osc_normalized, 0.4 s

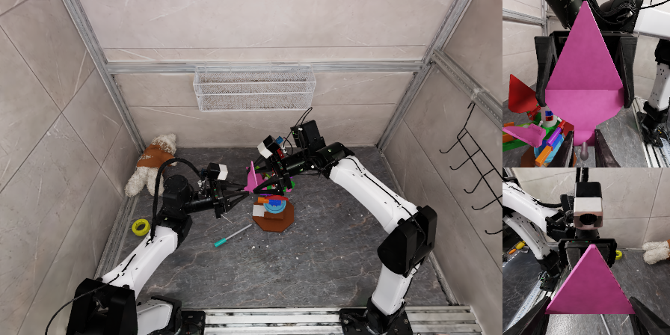R 297 53 341, -25 93 -25, 96 22 -15, 75. L 283 86 305, 24 -97 -1, -96 -24 16, 19. Camera -122 67 897, 64 -1 -77, -1 -100 0

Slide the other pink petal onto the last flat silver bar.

[0.000, 0.000, 0.000, 0.000, 0.000, 0.000, -0.30, -0.006, -0.004, 0.000, -0.001, 0.006, -0.014, 0.26]
